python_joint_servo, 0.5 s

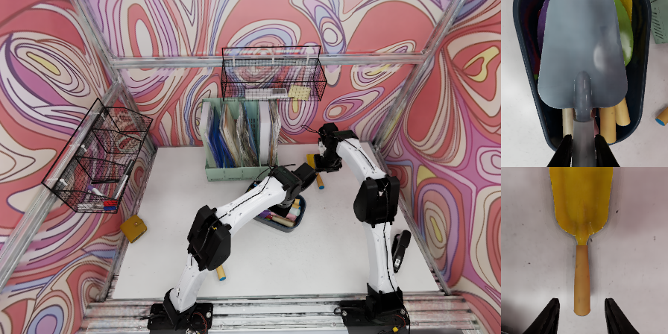R joints 9 138 131 -70 2 7, 514 -234 81, 22 -1 -98, 3 -100 2, 43. L joints -52 123 117 -72 -12 -109, 317 -31 133, 29 0 -96, 83 -50 25, 21. Camera -102 69 872, 63 1 -78, -1 -100 -2
right.servo_j([0.151, 2.415, 2.283, -1.229, 0.034, 0.114])
right.gripper.move(0.043)
left.servo_j([-0.903, 2.153, 2.036, -1.264, -0.218, -1.910])
left.gripper.move(0.021)

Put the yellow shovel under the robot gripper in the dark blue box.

right.servo_j([0.151, 2.463, 2.205, -1.094, 0.031, 0.111])
right.gripper.move(0.044)
left.servo_j([-0.899, 2.142, 1.890, -1.126, -0.216, -1.898])
left.gripper.move(0.004)
